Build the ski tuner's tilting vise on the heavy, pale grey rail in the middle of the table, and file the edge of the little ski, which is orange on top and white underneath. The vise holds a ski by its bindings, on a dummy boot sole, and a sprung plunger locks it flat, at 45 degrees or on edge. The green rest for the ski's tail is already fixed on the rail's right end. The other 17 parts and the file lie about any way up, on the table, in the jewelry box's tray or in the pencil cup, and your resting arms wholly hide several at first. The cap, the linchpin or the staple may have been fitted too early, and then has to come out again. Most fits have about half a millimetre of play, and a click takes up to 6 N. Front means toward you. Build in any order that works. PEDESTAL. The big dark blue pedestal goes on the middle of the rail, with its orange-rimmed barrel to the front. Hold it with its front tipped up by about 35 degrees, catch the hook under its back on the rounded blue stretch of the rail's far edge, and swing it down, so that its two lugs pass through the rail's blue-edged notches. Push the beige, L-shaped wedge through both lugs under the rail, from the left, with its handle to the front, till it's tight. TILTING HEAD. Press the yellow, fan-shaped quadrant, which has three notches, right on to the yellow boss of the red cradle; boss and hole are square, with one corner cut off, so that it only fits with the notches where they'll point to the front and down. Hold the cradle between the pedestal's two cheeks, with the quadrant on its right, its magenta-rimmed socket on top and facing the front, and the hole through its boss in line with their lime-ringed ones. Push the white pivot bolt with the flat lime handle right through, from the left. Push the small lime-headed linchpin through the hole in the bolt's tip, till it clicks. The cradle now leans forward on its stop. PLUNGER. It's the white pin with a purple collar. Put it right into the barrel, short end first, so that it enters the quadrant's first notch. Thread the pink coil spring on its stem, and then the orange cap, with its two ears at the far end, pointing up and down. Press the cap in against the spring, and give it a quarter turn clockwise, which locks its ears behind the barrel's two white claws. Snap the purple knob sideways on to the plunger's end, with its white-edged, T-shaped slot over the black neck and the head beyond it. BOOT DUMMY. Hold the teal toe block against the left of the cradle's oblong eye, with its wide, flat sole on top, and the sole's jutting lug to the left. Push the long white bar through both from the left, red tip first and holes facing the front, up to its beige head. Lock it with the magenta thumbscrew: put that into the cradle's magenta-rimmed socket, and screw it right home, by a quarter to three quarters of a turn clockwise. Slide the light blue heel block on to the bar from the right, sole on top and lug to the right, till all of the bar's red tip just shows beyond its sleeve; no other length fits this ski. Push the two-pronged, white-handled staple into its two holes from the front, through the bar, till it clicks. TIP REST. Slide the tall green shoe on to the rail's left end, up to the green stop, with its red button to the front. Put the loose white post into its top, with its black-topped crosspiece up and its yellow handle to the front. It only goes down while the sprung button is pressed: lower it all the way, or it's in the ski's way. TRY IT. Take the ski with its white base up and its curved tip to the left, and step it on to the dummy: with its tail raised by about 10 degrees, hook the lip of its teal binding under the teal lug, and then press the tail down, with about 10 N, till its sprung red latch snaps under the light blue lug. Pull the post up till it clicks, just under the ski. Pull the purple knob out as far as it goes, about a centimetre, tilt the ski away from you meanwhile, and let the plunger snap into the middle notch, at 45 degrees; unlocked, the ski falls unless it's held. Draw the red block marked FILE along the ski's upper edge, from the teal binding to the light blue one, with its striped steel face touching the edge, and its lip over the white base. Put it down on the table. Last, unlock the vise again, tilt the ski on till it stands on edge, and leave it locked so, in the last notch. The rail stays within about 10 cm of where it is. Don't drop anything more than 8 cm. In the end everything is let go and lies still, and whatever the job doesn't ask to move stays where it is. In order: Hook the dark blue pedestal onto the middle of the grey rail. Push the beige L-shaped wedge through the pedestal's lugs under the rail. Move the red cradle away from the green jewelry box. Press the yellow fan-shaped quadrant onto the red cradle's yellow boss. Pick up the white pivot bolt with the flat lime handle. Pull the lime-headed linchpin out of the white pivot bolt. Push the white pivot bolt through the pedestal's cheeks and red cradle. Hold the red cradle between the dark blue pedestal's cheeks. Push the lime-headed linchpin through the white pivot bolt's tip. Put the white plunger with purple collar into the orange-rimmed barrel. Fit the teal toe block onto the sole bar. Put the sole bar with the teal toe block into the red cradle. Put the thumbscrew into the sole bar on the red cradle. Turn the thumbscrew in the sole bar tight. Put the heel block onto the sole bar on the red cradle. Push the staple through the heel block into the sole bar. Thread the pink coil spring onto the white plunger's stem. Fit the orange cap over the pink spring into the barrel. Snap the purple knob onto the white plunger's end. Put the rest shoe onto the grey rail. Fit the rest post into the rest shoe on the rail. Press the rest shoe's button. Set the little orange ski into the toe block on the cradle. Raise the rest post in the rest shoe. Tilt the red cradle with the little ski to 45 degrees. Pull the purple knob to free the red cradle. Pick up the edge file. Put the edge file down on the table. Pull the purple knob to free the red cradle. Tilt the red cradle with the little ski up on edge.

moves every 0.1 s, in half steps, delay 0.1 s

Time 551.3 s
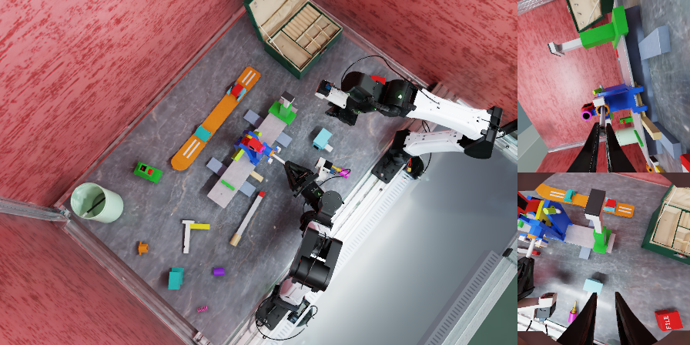C578 R550784359448583519535500594022 L519800322437504577483596480007

L494498498
L494498498
L494498498
L492498498
L492498498
L494498498
L494498498
L492498498
L494498498
L499500497502502501494
L506502496501504503494
L508502494501506504494
L508502496501506503494
L508502496
L508502496
L508502496
